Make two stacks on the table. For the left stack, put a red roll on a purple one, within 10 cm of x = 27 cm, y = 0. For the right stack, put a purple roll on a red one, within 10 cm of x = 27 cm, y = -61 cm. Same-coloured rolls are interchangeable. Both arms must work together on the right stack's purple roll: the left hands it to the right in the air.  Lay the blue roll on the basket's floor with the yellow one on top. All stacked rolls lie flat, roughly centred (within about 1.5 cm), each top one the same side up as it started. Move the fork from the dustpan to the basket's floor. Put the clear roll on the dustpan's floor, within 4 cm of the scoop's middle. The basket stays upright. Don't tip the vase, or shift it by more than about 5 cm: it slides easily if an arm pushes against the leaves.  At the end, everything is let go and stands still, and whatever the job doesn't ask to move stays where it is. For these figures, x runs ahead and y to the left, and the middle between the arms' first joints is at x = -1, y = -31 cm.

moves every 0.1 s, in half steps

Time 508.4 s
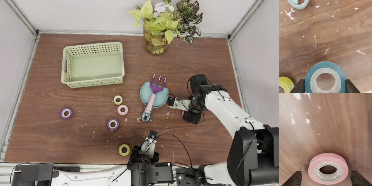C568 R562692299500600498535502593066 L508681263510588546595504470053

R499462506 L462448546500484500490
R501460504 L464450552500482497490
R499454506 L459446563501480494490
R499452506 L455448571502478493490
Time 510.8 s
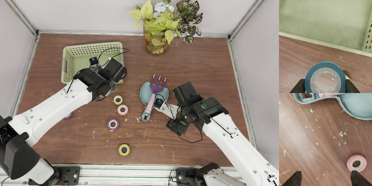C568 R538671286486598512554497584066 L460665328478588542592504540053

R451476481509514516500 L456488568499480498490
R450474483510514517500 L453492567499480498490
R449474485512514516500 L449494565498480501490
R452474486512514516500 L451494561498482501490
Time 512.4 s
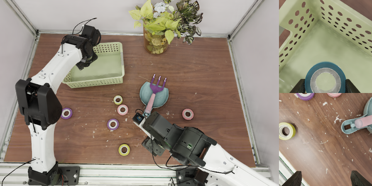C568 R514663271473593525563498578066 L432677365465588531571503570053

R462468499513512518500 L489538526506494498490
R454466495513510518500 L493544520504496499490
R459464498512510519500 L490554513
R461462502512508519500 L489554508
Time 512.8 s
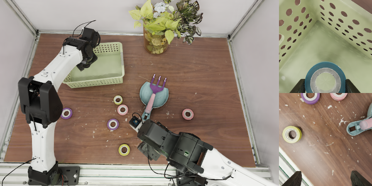C568 R510662268471592527564498577066 L430683367465588531570503571053

R461462502512506519500 L492542509
R458460501512504519500 L496530511504496499490
R461460504512504519500 L498524511
R464462505512504519500 L498524511
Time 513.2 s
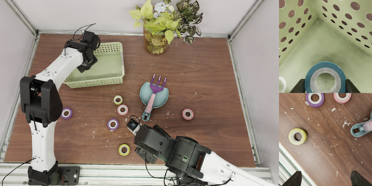C568 R508661266470591528565498576066 L429687367464588532569502572053

R464464505510504517500 L496528508
R465464504510504517500 L495528506
R465464504510504517500 L494528505
R469466508509504516500 L496520505
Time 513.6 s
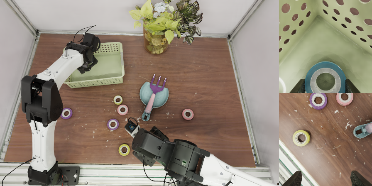C568 R506660264468590529565499576066 L429690367464588532569502572053

R473466510509502516500 L498514507
R475468514509502516500 L499510506
R475470514508502514500 L499510506
R477470512508502514500 L498510504
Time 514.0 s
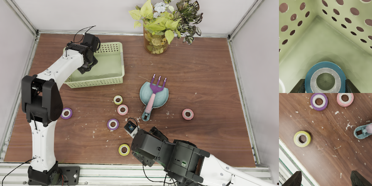C568 R505660264468590529565499576066 L429691368464588532569501572053

R477470512508502514500 L498510504
R480472510507502512500 L497508502
R486480508506500508500 L497502502
R492488503504500505500 L500498503
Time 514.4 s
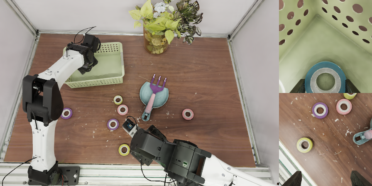C568 R503657266464587532566500575066 L428692368464588532569502572053

R498494501
hold
hold
hold
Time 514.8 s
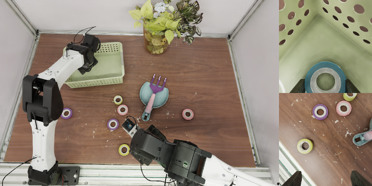C568 R502656266463587533566500575066 L428692368464588532569502573053

hold
hold
hold
hold
L500498500500500500524
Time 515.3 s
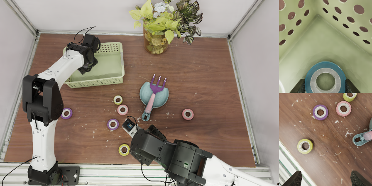C568 R502656266463587533566500575066 L428692368464588532568501573054

L500498500500500500524
L500498500500500500522
hold
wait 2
R500502497 L500490500
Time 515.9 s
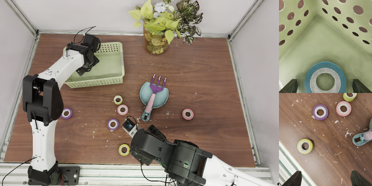C568 R502656266463587533566500575066 L428692368464588532568501573077

R501502494 L500482500
R502502489 L500466500
R504502485500502500500 L499458498
R506504485 L503442490497502500500
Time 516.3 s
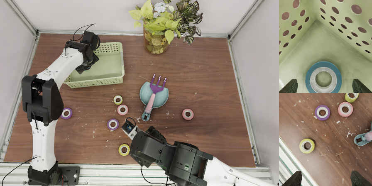C568 R502655264461586533565500576066 L429688369464588532568501573077

R510506483499506496500 L507428482
R511510484498506494500 L518420464490506500500
R511512484498506494500 L528412447486508498500
R512512489499506496500 L533406433485510496500
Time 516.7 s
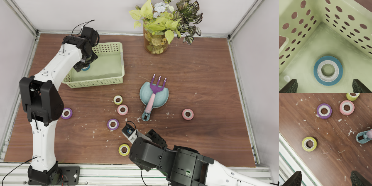C568 R502655262462586533566500575066 L429681366463589528569506572077

R509510488499504496500 L552404429490514493500
R510510487 L563406431496516488500
R510512487499504496500 L565416439499516486500
R510512487 L568438434499518486500
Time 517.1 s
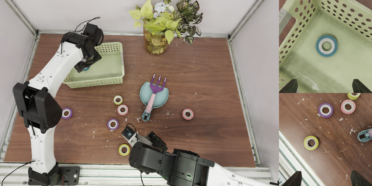C568 R502655260462586534566500575066 L438669358468590529575505566077

R510512487 L569458429495518486500
R510514487498504494500 L568470427495518486500
R512516489498504494500 L571472427495518486500
R513516488498504494500 L568472424495518486500
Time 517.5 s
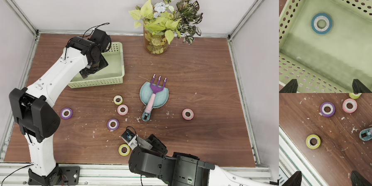C568 R502655258462586534566500575066 L447668348473592528580506559077

R512514489499504496500 L563474428496516485500
R512514486499504496500 L562478426496518485500
R512514486498504494500 L564484425495518486500
R513518488498504494500 L557484435496514485500
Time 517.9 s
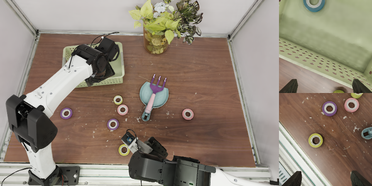C568 R502654256461586533566501575066 L456667338478594526586506551077

R513518488500504493500 L560488433496516485500
R512516489500502493500 L560492430496516485500
R513516488500502493500 L559494431496516485500
R513516490500502493500 L562496429496516485500
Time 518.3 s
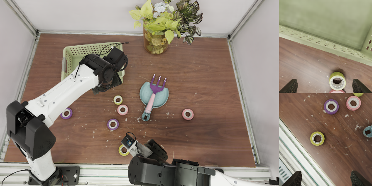C568 R502654254461586533566501575066 L465669329483595524590505544077

R512516489501502494500 L563500428495516486500
R512514489501502494500 L561502427494516485500
R513514488499504496500 L562508426494518485500
R514516489500504493500 L561512425494520485500
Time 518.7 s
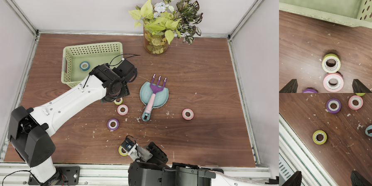C568 R501654252460586533566501575066 L474673319487597522594504535077

R514518489500504493500 L560512430495518484500
R514518489500504493500 L549528439495516486500
R513516490500504493500 L536540448494514489500
R513516490500504493500 L525548456494510492500
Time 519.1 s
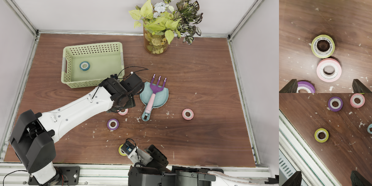C568 R502654250461586533566501575066 L480680310490598520596504527077

R514516495501504494500 L520526473497508492500
R512516493501504494500 L517526482498506491500
R512516493501502494500 L510530487497504492500
R512516493501502494500 L505540484495504496500
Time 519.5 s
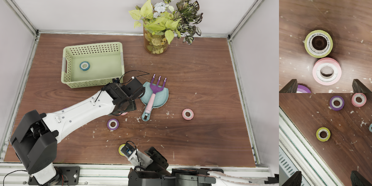C568 R501654248460586532566502575066 L481684309492598520597503525077

R514516495501504492500 L506534485495504496500
R515518496501504492500 L506532488495504496500
R512516496501502492500 L504530485495504496500
R510516497502502493500 L504530485495504496500
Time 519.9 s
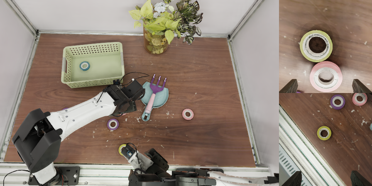C568 R502654247460586532566502575066 L481688309493598520597502525077

R510516497501502494500 L502530486493504498500
R509516496501502494500 L502528486493504498500
R510516497500502493500 L499528486493504498500
R510516497501502492500 L500522483494506499500
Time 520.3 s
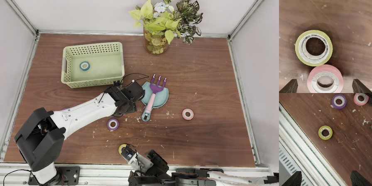C568 R502654246460586532565502576066 L482691309493598520597502525077

R512516499501502492500 L501516484494506499500
R511516502502502493500 L501512484494506499500
R510514503502502493500 L499512486494504499500
R510516503502502493500 L500510483494504499500
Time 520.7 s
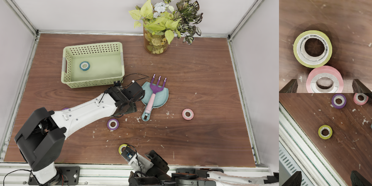C568 R502654246460586533565502576066 L482692309494598520597501525077

R510514503501502494500 L498512484494504499500
R508514501501502494500 L499508486494504499500
R507514500 L501504492
R504510499 L502500496
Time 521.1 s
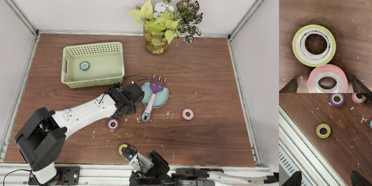C568 R503656246462586533566500575066 L481693307494598518597502524077

R503506500
hold
hold
hold
hold
hold
hold
hold
L501496502
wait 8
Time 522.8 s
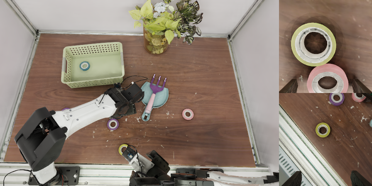C568 R503656246463587533566500575066 L481693307494598518597502523077

L500496500500500500460
L500496500500500500460
L500498500500500500460
L501498502500500500460
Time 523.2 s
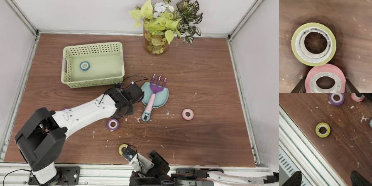C568 R503656246463587533566500575066 L481693307494598517597502523051

L501498502500500500460
L501498502500500500460
L501488502
L501480502
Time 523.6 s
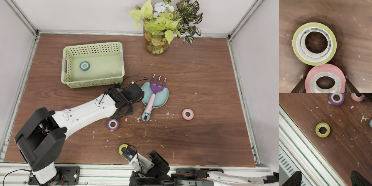C568 R503656246463587533566500575066 L481693307494598517597502523051

L501468502
L500458500
L500448493
L498442487
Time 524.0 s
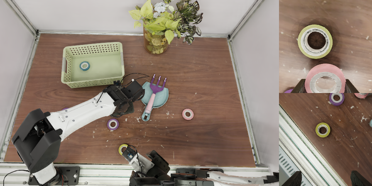C568 R503656246463587533566499575066 L482687307494598518597502523051

L470446480
L442454479500502500490
L432468479
L416486485497504502490
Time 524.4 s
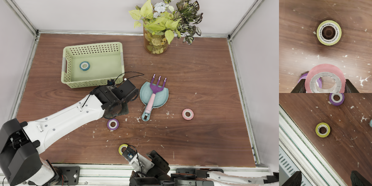C568 R503656246463587533566499575066 L476678304496598520598500522051

L412500496497506502490
L409508498498508501490
L413506497499506498490
L418504497499506498490
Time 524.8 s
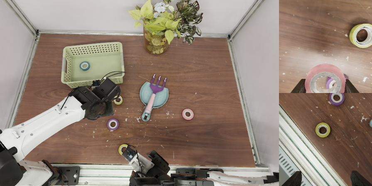C568 R503656246463587533566499575066 L460678303494598518598502521051

L419504495
L443506497
L441508494
L435508496499504498490
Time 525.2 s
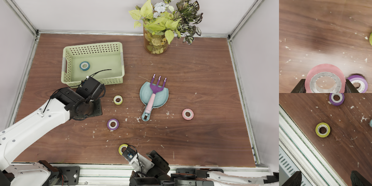C568 R503656246463587533566499575066 L449677302495598518598502520051

L416510491
L439506495
L441506494499502498490
L436508495
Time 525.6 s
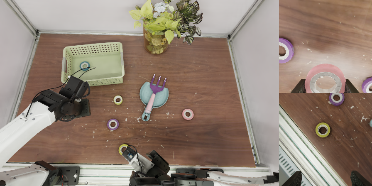C568 R503656246463587533566499575066 L437677302494598518598502522051

L417510492499500498490
L441508494
L446516498500500497490
L442524499500498497490
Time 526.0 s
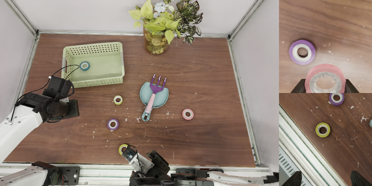C568 R503656246463587533566499575066 L426677301494598518597502525051

L432530499499494498490
L447522502
L473530510
L487538512
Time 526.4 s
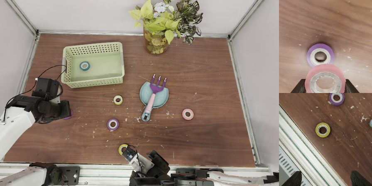C568 R503656246463587533566499575066 L417680301493598517596502528051

L488546511
L490546513499500496490
L493534510
L497530510
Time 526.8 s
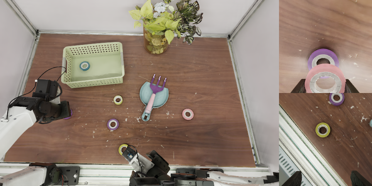C568 R503656246463587533566499575066 L415684302493598517596502527051

L500530507
L499534506
L498538504
L496536505
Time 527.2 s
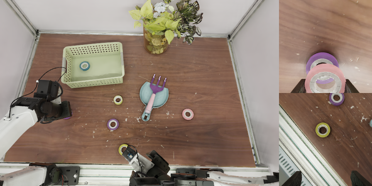C568 R503656246463587533566499575066 L415687302493598518596502527051

L496534505
L497526502
L498522501
L500518500
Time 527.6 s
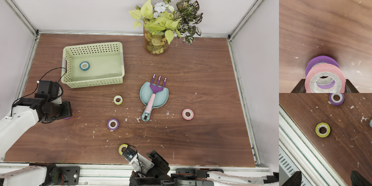C568 R503656246463587533566499575066 L415688303493598518596501527051

L499518498
L499518498
L500518497
L500516497
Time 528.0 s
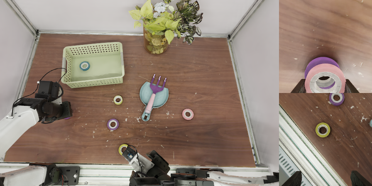C568 R503656246463587533566499575066 L415690303494598517596501527051

L500510500
hold
hold
hold
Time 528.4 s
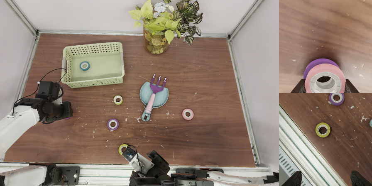C568 R503656246463587533566499575066 L415690303495598517596500528051

hold
hold
L500500497500500500527
L500500497500500500527
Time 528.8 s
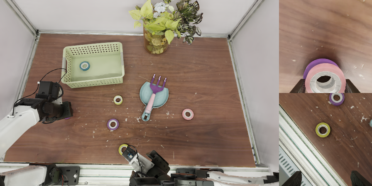C568 R503656246463587533566500575066 L415690303495598517596500528065

L500500497500500500524
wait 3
L500488500
L500480500
L500462500
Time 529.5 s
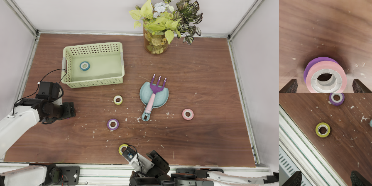C568 R503656246463587533566500575066 L415690302495599516596501528077

L501446504
L508424497500500500500
L514414482497502500500
L541434465490500500500
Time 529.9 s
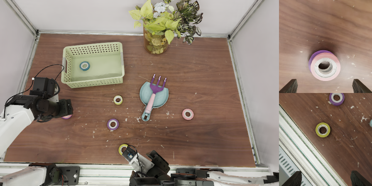C568 R503656246463587533566500575066 L416681302495598517596500527077

L564458455486498498500
L577480453482494499500
L576488465484494499500
L580490480490496500500
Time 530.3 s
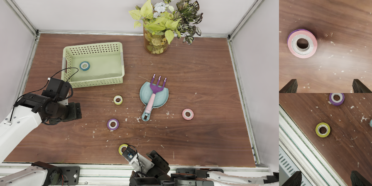C568 R503656246463587533566500575066 L429678296497599511597501523077

L583496488492500499500
L558496494494498499500
L558496494494498499500
L566496491493502500500
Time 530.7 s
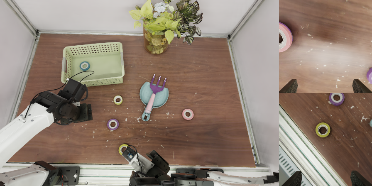C568 R503656246463587533566500575066 L440678295497600508598501520077

L583496488492506499500
L563496491493504500500
L560496490492502499500
L566498488492504499500
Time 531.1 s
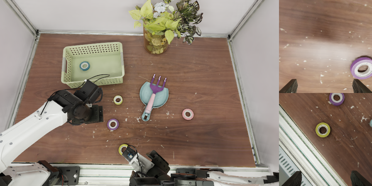C568 R503656246463587533566500575066 L451679294498600504599501514077

L582500486492508499500
L565498487494506499500
L562504489493504500500
L564512489493506500500
